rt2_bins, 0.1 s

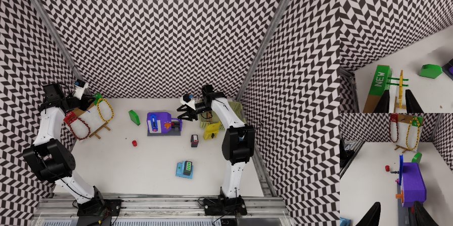R 403 -94 238, 0 92 -40, 100 0 0, 48. L 484 389 282, 78 -39 -49, -48 -88 -7, 21. Camera -111 -40 878, 63 0 -78, -1 -100 0

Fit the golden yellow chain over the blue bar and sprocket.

0 128 128 128 128 128 128 125 132 129 127 127 128 127 201
